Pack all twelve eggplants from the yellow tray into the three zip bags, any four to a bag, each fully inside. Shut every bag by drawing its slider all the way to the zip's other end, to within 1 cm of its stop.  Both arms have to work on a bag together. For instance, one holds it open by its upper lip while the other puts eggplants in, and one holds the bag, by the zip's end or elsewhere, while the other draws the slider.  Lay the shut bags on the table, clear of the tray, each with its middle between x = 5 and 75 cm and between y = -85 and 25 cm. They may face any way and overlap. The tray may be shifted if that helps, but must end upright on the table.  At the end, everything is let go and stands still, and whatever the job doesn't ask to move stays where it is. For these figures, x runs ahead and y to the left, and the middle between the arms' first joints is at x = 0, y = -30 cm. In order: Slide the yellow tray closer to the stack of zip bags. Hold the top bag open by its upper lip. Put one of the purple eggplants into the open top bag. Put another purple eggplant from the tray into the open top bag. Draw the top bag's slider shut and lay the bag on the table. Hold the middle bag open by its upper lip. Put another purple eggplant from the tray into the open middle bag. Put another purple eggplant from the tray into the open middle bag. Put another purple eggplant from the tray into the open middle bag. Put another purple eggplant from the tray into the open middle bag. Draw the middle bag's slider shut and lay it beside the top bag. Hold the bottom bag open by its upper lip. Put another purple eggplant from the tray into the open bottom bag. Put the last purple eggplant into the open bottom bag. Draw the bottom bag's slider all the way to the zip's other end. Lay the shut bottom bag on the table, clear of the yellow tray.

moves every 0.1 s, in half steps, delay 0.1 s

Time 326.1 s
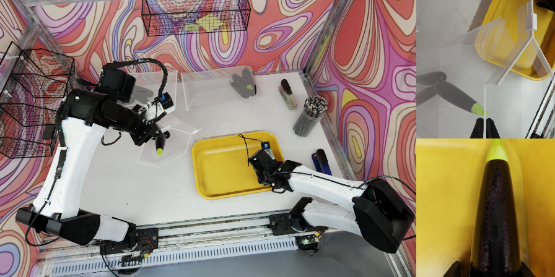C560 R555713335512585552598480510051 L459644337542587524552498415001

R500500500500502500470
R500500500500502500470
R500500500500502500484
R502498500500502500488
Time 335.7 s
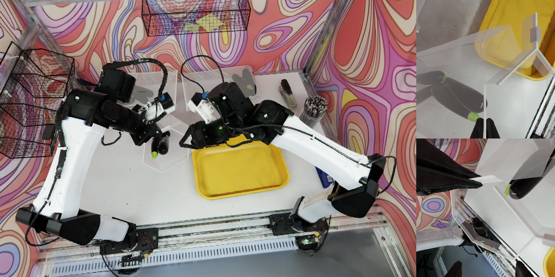C560 R481638325419559502552569550049 L459644337543587524552498415001

R518474500546458522500
R520476500546458522500
R518474500546460524500
R518476500546460524500
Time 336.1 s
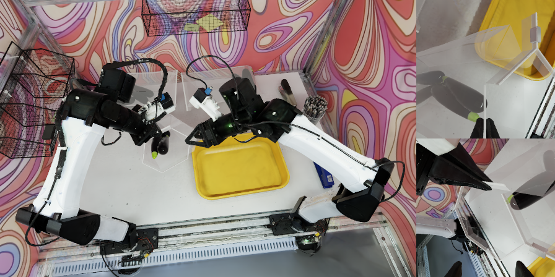C560 R484636328415552499536560571049 L459644337543587524552498415001

R518478498546460522500
R518478498546460522500
R518482498546460522500
R520486498546460522500
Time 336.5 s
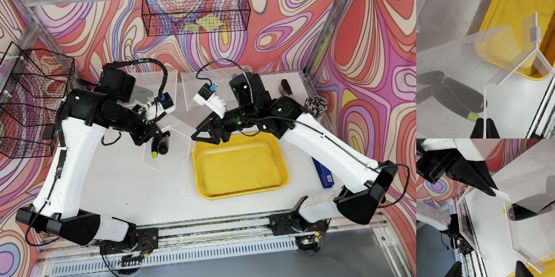C560 R487635331411545496519547586049 L459644337543587524552498415001

R520490498546460522500
R518492498546460522500
R516496499546460522500
R514502501544460520500
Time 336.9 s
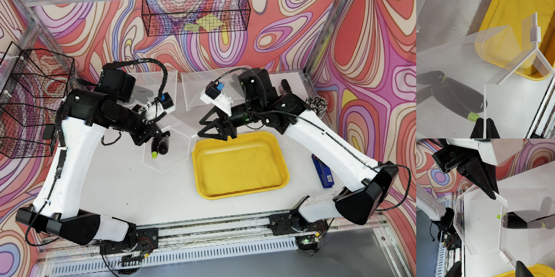C560 R490634334408539491502528596049 L459644337543587524552498415001

R512512503542460520500
R510522505541460518500
R510526505541460518500
R510526501541462516500
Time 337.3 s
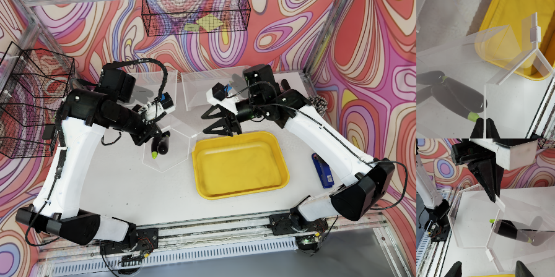C560 R493634338407534485486505599049 L459644337543587524552498415001

R510526499539462515500
R510524497539462515500
R510520499539462517500
R510520497539462517500
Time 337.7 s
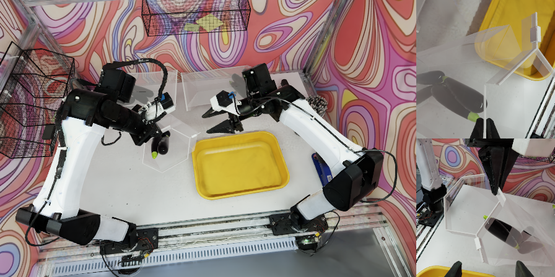C560 R494639341408532478471483594049 L459644337543587524552498415001

R508518495535464517500
R507516493529468515500
R507514491521474512500
R507510491513478511500
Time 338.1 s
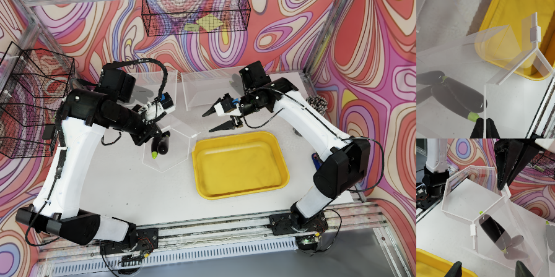C560 R495643344410532471460462583049 L459644337543587524552498415001

R505508492509480509500
R504508496507482509500
R502508496505484507500
R505506490499488506500
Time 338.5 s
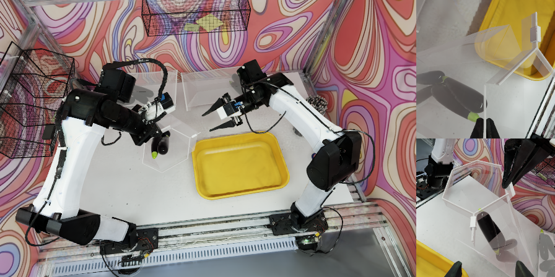C560 R495644346411533467455452575049 L459644337543587524552498415001

R505502486496490504500
R503498484492492503500
R503498486488494503500
R501498486486496503500
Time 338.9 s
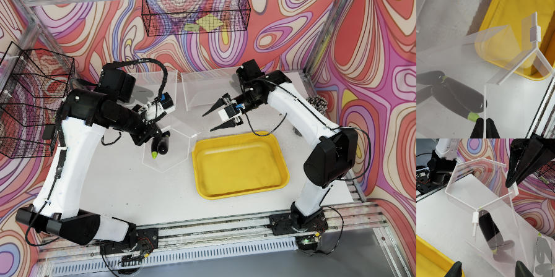C560 R495645346412533466453447571049 L459644337543587524552498415001

R501500486486498503500
R501500490488498501500
R501502492490498499500
R503504494492500499500
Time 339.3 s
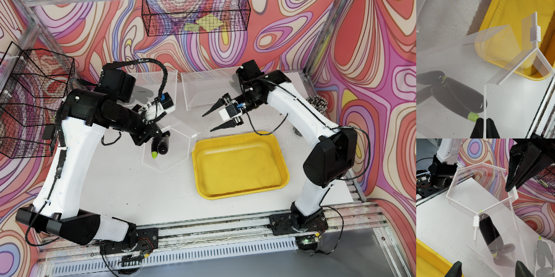C560 R495644345412531464453449572049 L459644337543587524552498415001

R500504498
hold
hold
hold
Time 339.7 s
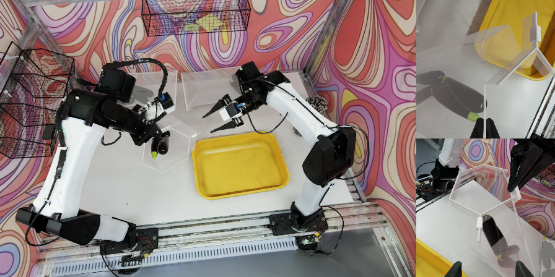C560 R495645345412530463452451573049 L459644337543587524552498415001

hold
hold
R502496498
R502496498
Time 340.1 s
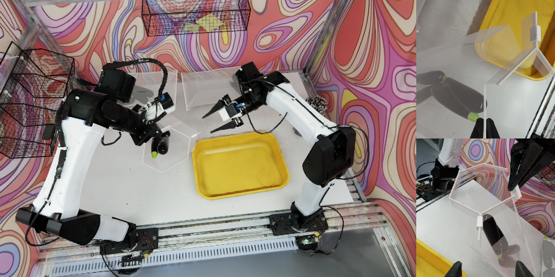C560 R495645345412530463452452573049 L459644337543587524552498415001

R502496498
R489506491506500503473
R477514486508502505473
R471516485510502505486
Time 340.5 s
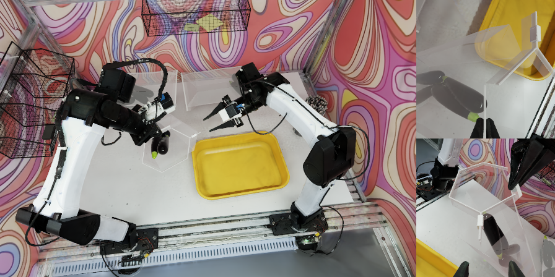C560 R495647345412530463453452574030 L459644337543587524552498415001

R467508489513502507500
R468502495514502505500
R472504498512502503500
R474502500510502501500
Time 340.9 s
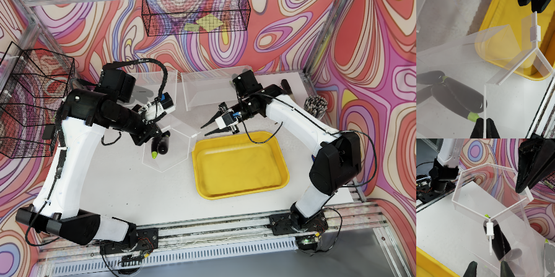C560 R492649341411528463454450573023 L459644337543587524552498415001

R478504498508502499500
R480504496506502497500
R480506494506502497500
R484504495506502497500
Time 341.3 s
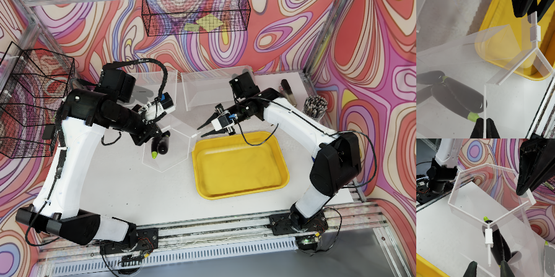C560 R489650341411528463454449573023 L459644337543587524552498415001

R488502497506502499500
R492500501506502499500
R494500501506502499500
R494500501506502499500
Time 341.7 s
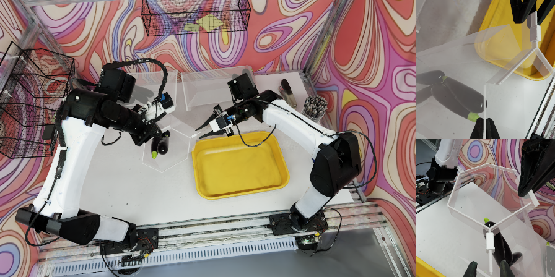C560 R488651340411528463454450573023 L459644337543587524552498415001

R494500499506500499500
R496500500506500499500
hold
hold
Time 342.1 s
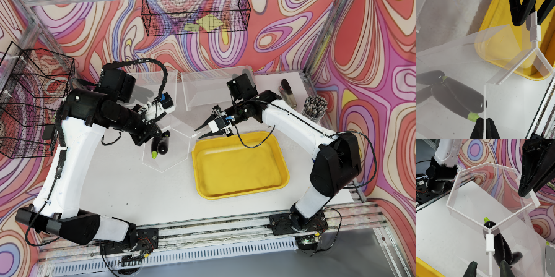C560 R487651340411529464454449573023 L459644337543587524552498415001

hold
R500496500
R500494500
R500494500
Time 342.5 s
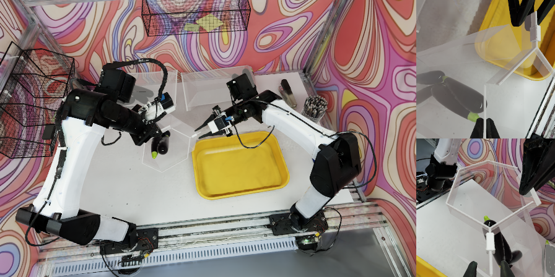C560 R487651340411530464454449572023 L459644337543587524552498415001

R500494500
R500494500
hold
R500498500500500500478
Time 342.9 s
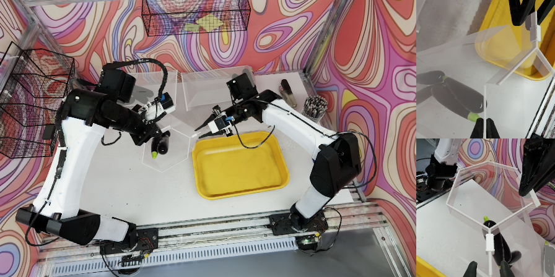C560 R487651340411530464454448572023 L459644337543587524552498415001

R500498500500500500478
R500498500500500500493
hold
hold
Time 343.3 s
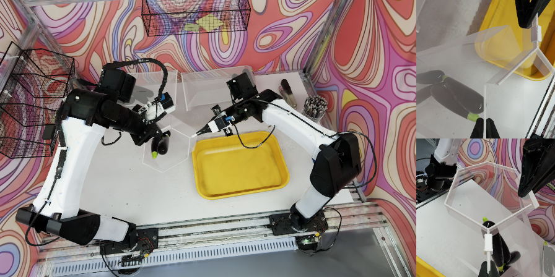C560 R487650340411530464454448572002 L459644337543587524552498415001

hold
hold
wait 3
L500500500500500502517
L500500500500500502517
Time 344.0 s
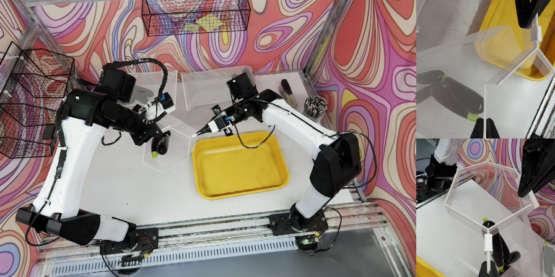C560 R487650340411530464454448572002 L459644337543587524552498415003

L500500502500500500513
hold
hold
hold
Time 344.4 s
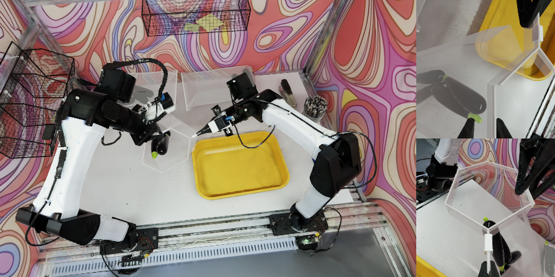C560 R487651340411530464454448572002 L459644338542587524552498415017

L504488502502500500500
L508476505506500501500
R502502502 L515468509512498499500
R504504504 L521466512516496497500
R511510509 L532474519524496496500
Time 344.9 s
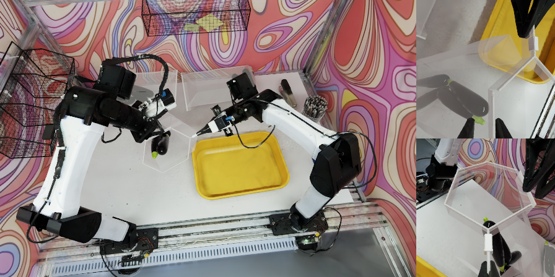C560 R487651340411530464454448572002 L461640339543586527551502414017

R519514512500498500499 L540474530535496493500
R524520522 L556484529547498492500
R527524531 L564494526553498489500
R527532534 L572504522555500489500
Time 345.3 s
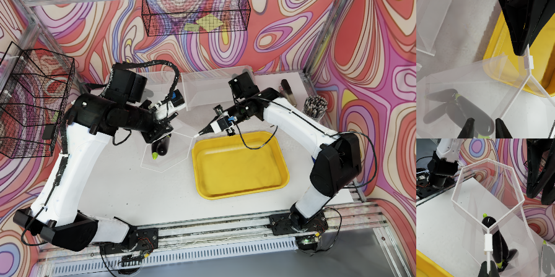C560 R489651341412531465453446570002 L469640340544581538548514413017

R525538532492498501499 L574504525555500487500
R525536532490498501499 L576502531557498487500
R525532532490498501499 L577498535560498485500
R518522524492500501499 L573492539558498483500
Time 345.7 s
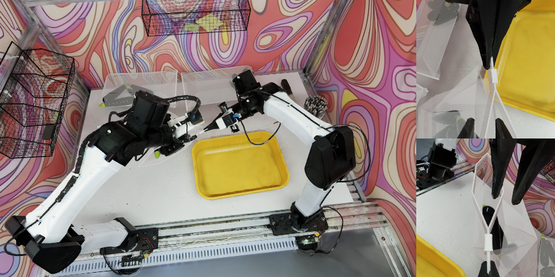C560 R493654347412531465453445569002 L481647339548572550542532415017

R513518513490500501499 L563484542554496481500
R506514503490498501499 L545474538546496480500
R504514502488500501499 L529476535536496483500
R502514504488500501499 L520480528525496486500
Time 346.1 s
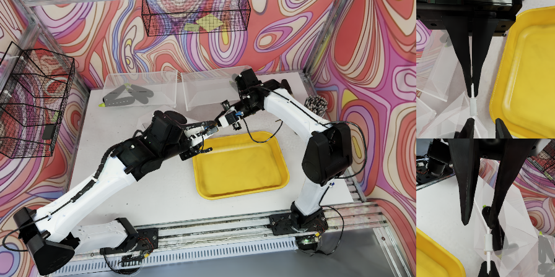C560 R495655349411532466454444569002 L491651342552560561541546421017

R502514504488500501499 L514488523519498490500
R502514504490500501499 L511496517515498491500
R502510502492500499499 L507506515508500495500
R502506500 L505512512506498497500
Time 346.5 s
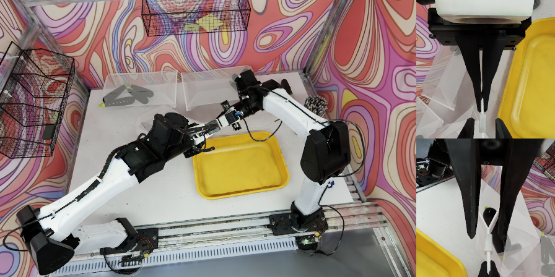C560 R495656349411530465454446570002 L493651345554553566543550425017

L503512514
L501516512
L499518514502498498500
L499512512
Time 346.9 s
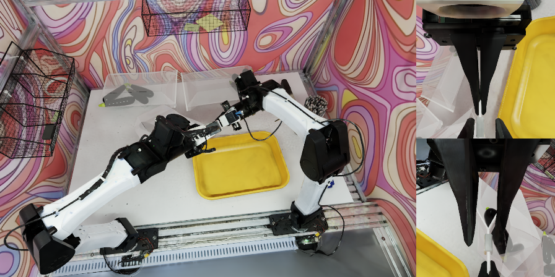C560 R495657349411530464454447571002 L493653345554553566542551425017

L499506510
L499504508
L499504506
L499504506
L499504506
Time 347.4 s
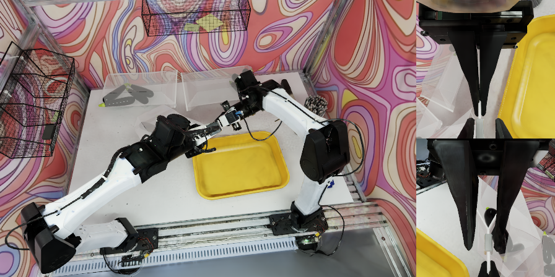C560 R495657349412530464453447571002 L493654346553553566542551425017

L497502506
L498500504
hold
hold
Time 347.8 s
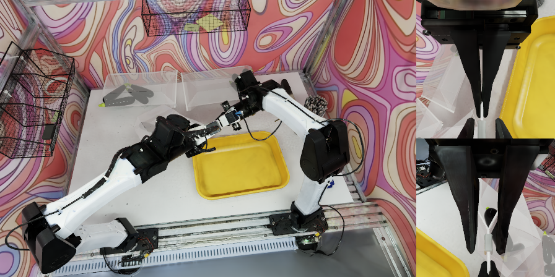C560 R495657349412530464453448571002 L493654347554551567543551426017

hold
hold
L500500498500500500483
L500500498500500500483
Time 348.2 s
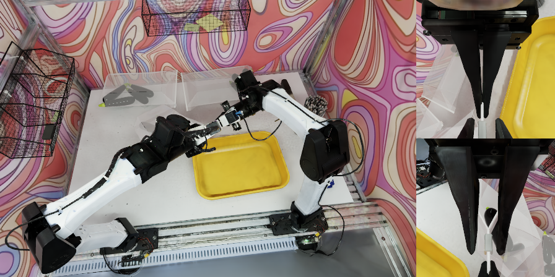C560 R495657349412530464453448571002 L493654347554551567544551426012

L498504496498500502493
L498504496498500502493
L498504496498500502493
L498504498
L498504498
L479506482498502504493
L461510466496504504493
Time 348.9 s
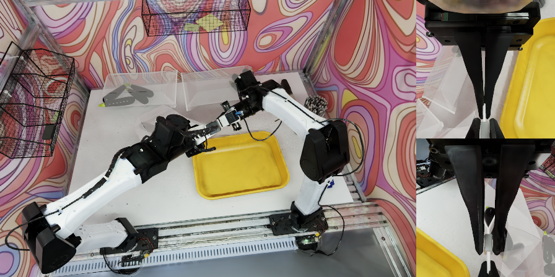C560 R495657349412530464453448571002 L493653347554551567544551426007

L436512450496504504493
R504498504 L419512441493504505493
R511498513 L428512450493504507493
R509500513 L432512452493504507493
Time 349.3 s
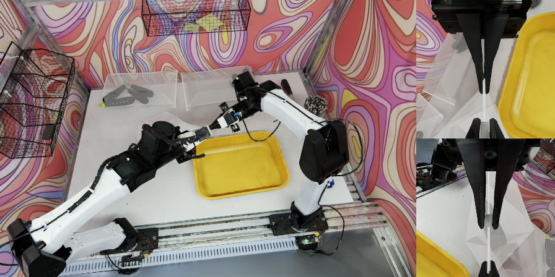C560 R494657348412529462452448571002 L485653341555550567544551426007

R507502509 L436514452493504507493
R502504504 L448516457493504505493
R500504502 L442516453493506505493
R502504504 L438516450493506505493
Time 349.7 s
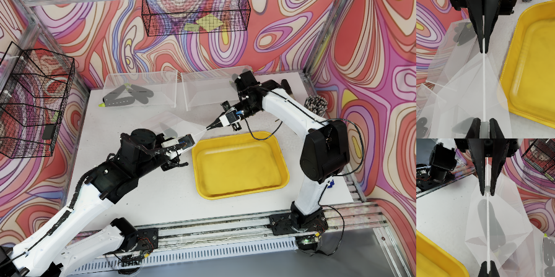C560 R495656349411528463454448572002 L475653335554550567544551426007

R500504504 L450516455493506505494
R500504502 L446514451493508505494
R500504502 L444512449494508503494
R500504502 L454512456496508504494
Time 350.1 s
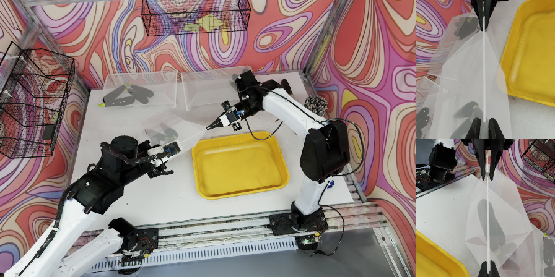C560 R495656349411528463454448572002 L466653330555551567544550426007

R500504502 L454510454496508504494
R500504502 L456508458498508504494
L458504456498508502494
L463502463498508502494
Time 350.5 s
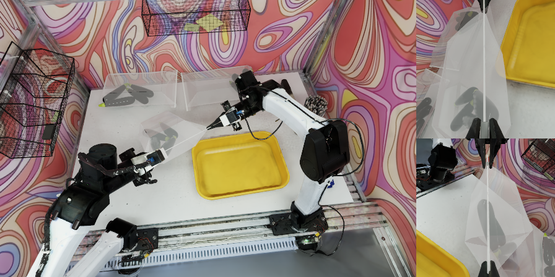C560 R495656349411528463454448572002 L456653324554551567544551426007

L470500471500506500494
L476498476
L480496478500504502494
L483494482
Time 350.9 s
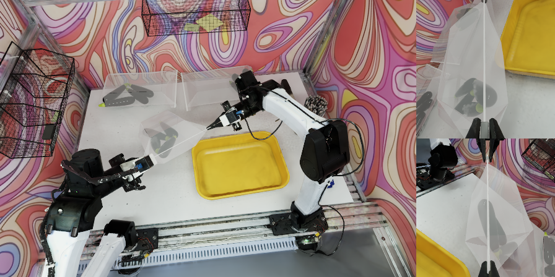C560 R495657349411529463454449572002 L450654321555550567544550426007

L485492485
L485490485502500502494
L485490485
L485488487
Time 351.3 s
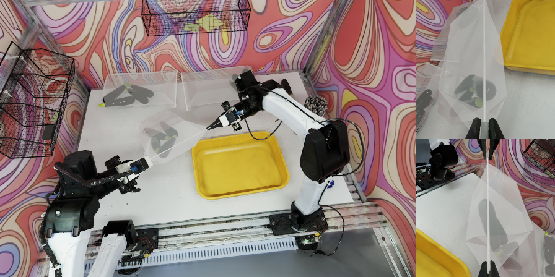C560 R495657349412529463453449572002 L448654319555550566544550425007

L489488489
R504498504 L493486491
R505498507 L495486493
R507498507 L495486493
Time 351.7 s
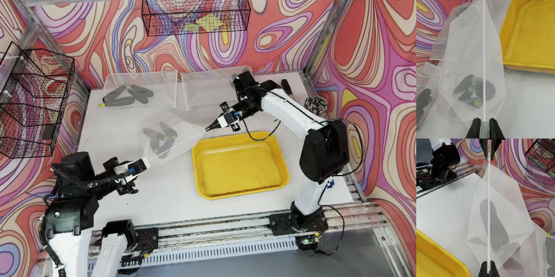C560 R494657348412530463452449572002 L447654318556550566544549425007

R507498507 L495486493
R507498509 L495486493
R507498507 L495486493
R507498507 L495486493
R507498509 L495486493502498502514
R507498507 L495486493502498502514
R507496507 L495484493502498502511
R500490496495498508499 L498482498506500503500
R495488492493496507499 L500484500
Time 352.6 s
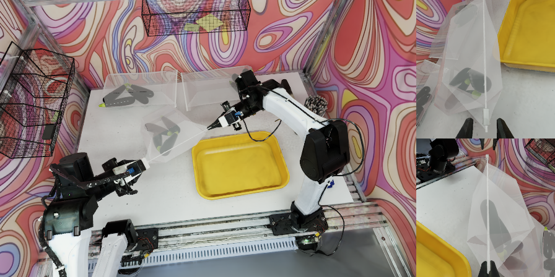C560 R496658350412533466453448571002 L446654318555551566545549425019

R495488492493496507499 L500494500
R497488492493498507499 L501490484500506500500
R497488492493498507499 L505482466498512500500
R497490494493498507499 L504472454498514498500
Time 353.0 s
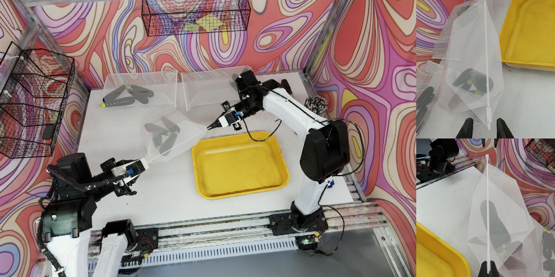C560 R495658350412533466453447571002 L446652317554551567544551426019

R497492494493498505499 L508468451496518496500
R492498495498500504499 L501472462495514493500
R488502499502502502499 L498472472497510492500
R467510505516506505499 L499484486497508490500
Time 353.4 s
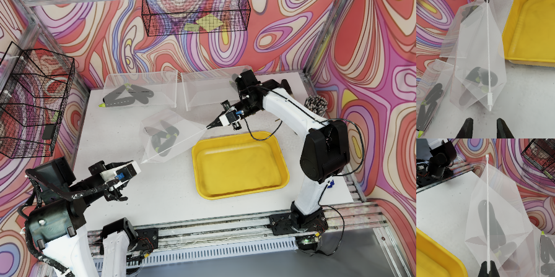C560 R495657350411529465454447571002 L442645312551551569544554428019

R445510507529508509499 L505494494497506492500
R426510492539508511499 L512500495497508492500
R419506485543510512499 L512500497499506492500
R429502490541512512499 L510500497499506492500
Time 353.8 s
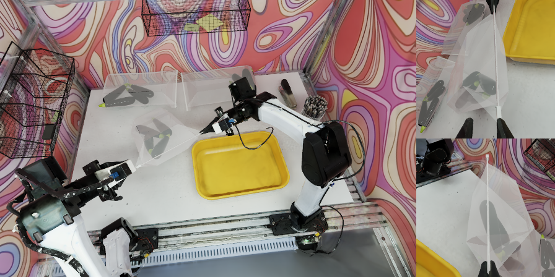C560 R488663347410528466456441568002 L440644312551552569544553428019

R428502494541514512499 L510500497499504492500
R426506496541514512499 L512500497497506490500
R426508492539514511499 L512498499497504490500
R423506489539514513499 L508500499497504492500
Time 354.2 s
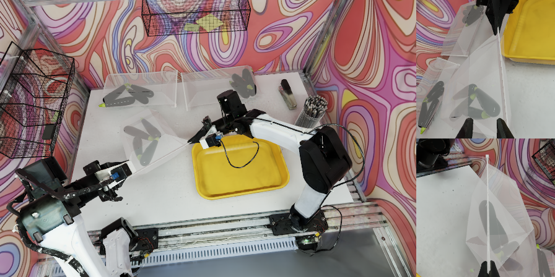C560 R477668341410529469457432559002 L440644312552551569544553428019

R420510493539516513499 L506500501497502494500
R420516495537516511499
R416526497535516511499
R416534499533518511499
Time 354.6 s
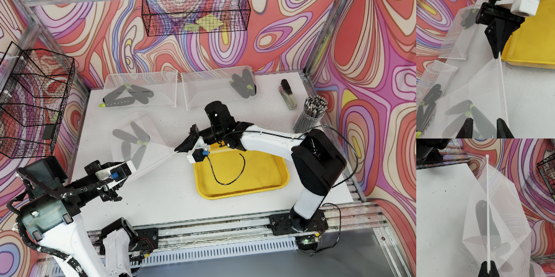C560 R466670335408529472461421548002 L441644312554550567544551426019

R422532501533518511499
R422530501533518513499
R420528501537518515499
R424524501537516515499
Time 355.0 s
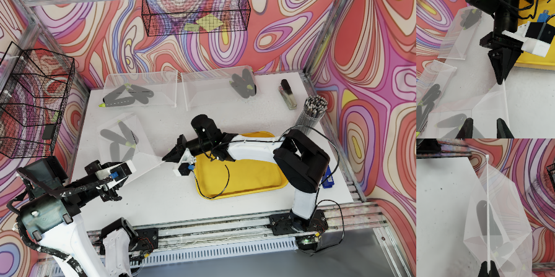C560 R454678330408529476463416540002 L442644311554550567545551426019

R433530506535516515499
R443526511533514517499
R450520518530514519499
R464502521527514516499
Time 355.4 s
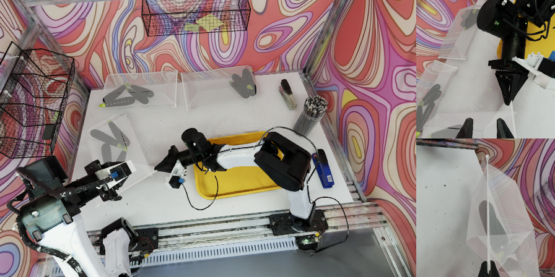C560 R447688326407531479464413532002 L441643312554550568545551426019

R474498522523514514499
R480494522519512514499
R482504521515512511499
R486516517513510509499
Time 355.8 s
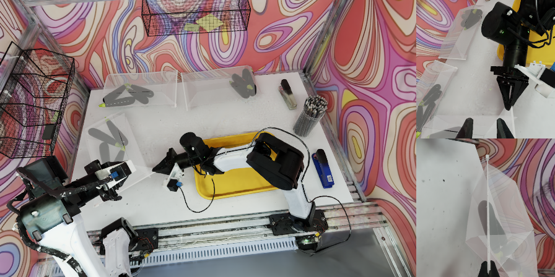C560 R444691326406529481467410528002 L441643312554550568545551426019

R489514515511510507499
R491510515511510507499
R491510513511510507499
R493514511512510505499
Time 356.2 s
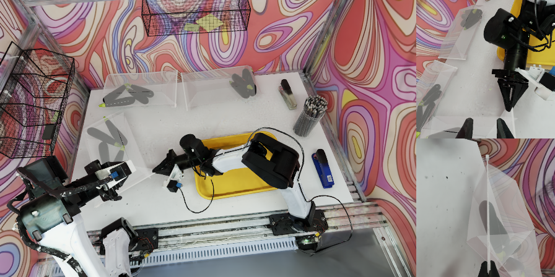C560 R444693327406528481467410528002 L441643312554550568545551426019

R493516511510510505499
R493510511510510505499
R493504511510510505499
R493498511510510505499
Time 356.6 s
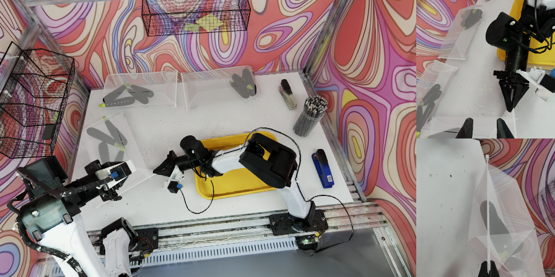C560 R444696327406529481467410528002 L441643312554550567545551426019

R493498511510510505499
R493498511510510505499
R493498511510510505499
R493500511510510505499
R495500512508508503499
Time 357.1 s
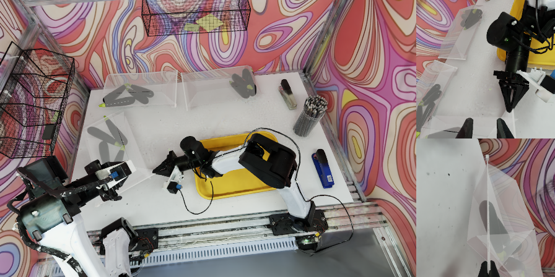C560 R443696327405528483469409527002 L441643312554550567545551426019

R497500510504506502499
R499500506
hold
hold
